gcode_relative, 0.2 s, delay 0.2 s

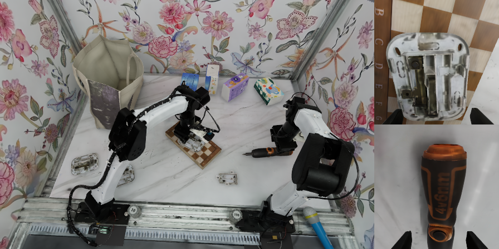R 283 -374 71, 3 0 -100, -99 -15 -3, 56. L 317 -2 70, -7 -4 -100, -86 50 4, 68. Camera -150 -14 859, 55 2 -83, 4 -100 0

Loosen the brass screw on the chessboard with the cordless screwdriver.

T1 G91 G1 X-2.7 Y0.8 Z-15.8 A0.3 B1.0 C-0.2 S55.8
T2 G91 G1 X8.2 Y9.2 Z-5.6 A-14.6 B8.4 C0.4 S69.4
